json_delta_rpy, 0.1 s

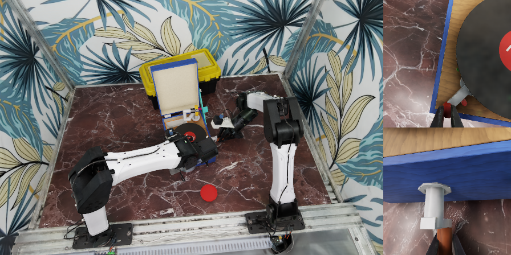R 351 -160 25, -26 68 -69, 97 18 -18, 15. L 229 27 110, 47 18 -86, 36 -93 0, 11. Camera -139 -7 882, 55 -3 -84, -8 -100 -1

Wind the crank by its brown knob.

{"right": {"grip": 0.00}, "left": {"grip": 0.00}}
